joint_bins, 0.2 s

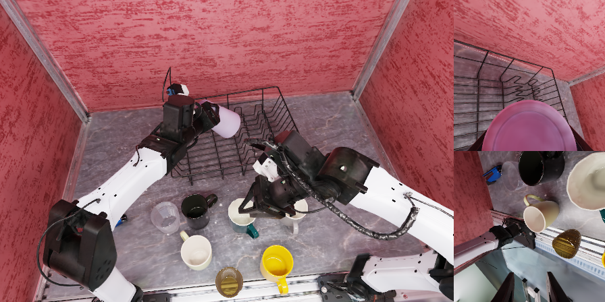R joints 48 75 78 -60 -29 62, 150 -18 268, -3 67 -74, -10 -74 -66, 32. L joints -28 97 77 -4 -1 -44, 463 61 263, 81 -42 -41, -8 -78 62, 67. Camera -82 43 854, 56 -4 -83, -9 -100 -2

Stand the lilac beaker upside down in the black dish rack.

175 154 147 109 171 130 85 137 166 178 98 126 181 86
